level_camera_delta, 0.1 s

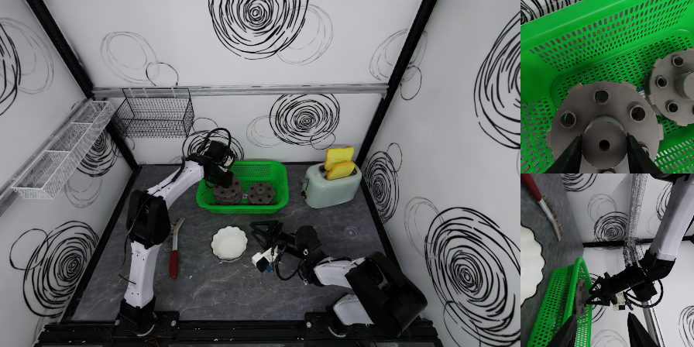R -26 700 388, -91 0 42, 2 -100 6, 48. L -155 761 650, 19 88 43, 92 0 -40, 43. Camera 882, -1 74 67, 100 1 0

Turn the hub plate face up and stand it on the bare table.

R486498494506493496499 L503479497501500500457
